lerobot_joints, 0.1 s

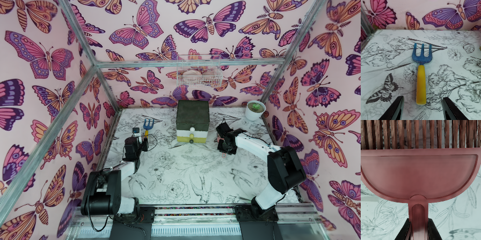R joints 23 98 65 -47 11 42, 320 -204 67, 21 -10 -97, -35 -94 2, 21. L joints 1 83 26 31 1 1, 392 308 114, 90 0 -43, 0 -100 0, 47. Camera -105 61 898, 63 0 -78, -1 -100 -2
{"right_j1.pos": 22.7, "right_j2.pos": 97.6, "right_j3.pos": 64.6, "right_j4.pos": -47.5, "right_j5.pos": 10.7, "right_j6.pos": 42.3, "right_grip.pos": 22, "left_j1.pos": 1.4, "left_j2.pos": 82.8, "left_j3.pos": 26.3, "left_j4.pos": 30.7, "left_j5.pos": 0.8, "left_j6.pos": 0.8, "left_grip.pos": 51}

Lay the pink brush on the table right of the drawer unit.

{"right_j1.pos": 16.2, "right_j2.pos": 103.1, "right_j3.pos": 73.5, "right_j4.pos": -47.5, "right_j5.pos": 8.2, "right_j6.pos": 31.3, "right_grip.pos": 0, "left_j1.pos": 1.4, "left_j2.pos": 82.8, "left_j3.pos": 26.3, "left_j4.pos": 30.7, "left_j5.pos": 0.8, "left_j6.pos": 0.8, "left_grip.pos": 52}
